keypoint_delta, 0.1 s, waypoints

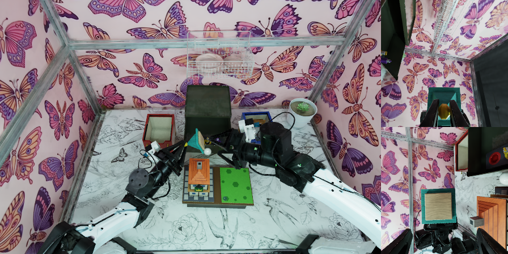R 78 580 397, -83 34 44, 37 93 -1, 81. L -32 611 425, 61 -23 76, -34 -94 -1, 13. Camera 906, -1 77 64, 100 1 0

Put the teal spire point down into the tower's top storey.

R481505514503493502494487505 L501500501502505499497492499
